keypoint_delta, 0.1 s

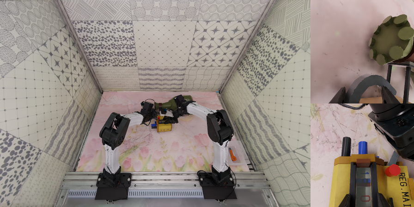R 75 801 492, -70 71 -7, -10 0 100, 34. L -16 837 576, 30 73 61, 80 -54 25, 47. Camera 882, 0 77 63, 100 0 0

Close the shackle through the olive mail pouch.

R503513497505507530513508463 L499502506531501472519504491
